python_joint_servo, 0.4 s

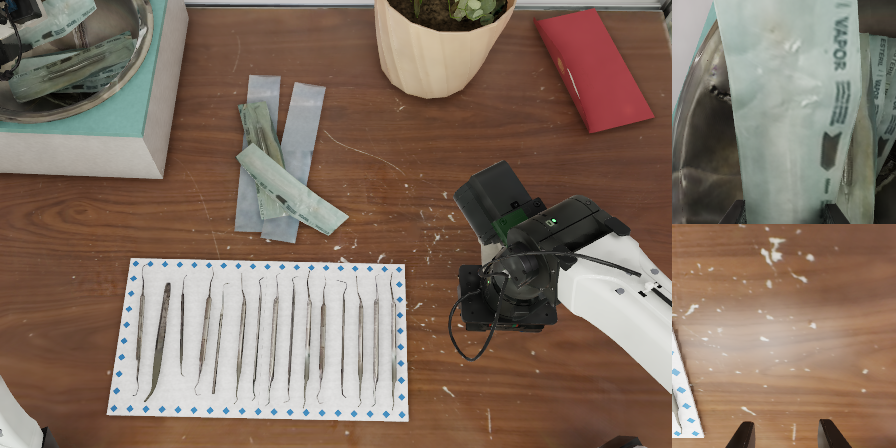R joints 28 81 57 -62 -1 29, 205 -198 88, -1 1 -100, -3 -100 0, 35. L joints 19 133 122 -43 33 85, 578 413 152, 64 -36 -68, -77 -33 -55, 41. Camera -2 -1 850, 40 -1 -92, -1 -100 1
right.servo_j([0.481, 1.420, 0.992, -1.088, -0.019, 0.512])
right.gripper.move(0.035)
left.servo_j([0.338, 2.325, 2.137, -0.754, 0.584, 1.492])
left.gripper.move(0.041)

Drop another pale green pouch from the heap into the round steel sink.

right.gripper.move(0.036)
left.servo_j([0.365, 2.337, 2.182, -0.751, 0.670, 1.456])
left.gripper.move(0.000)
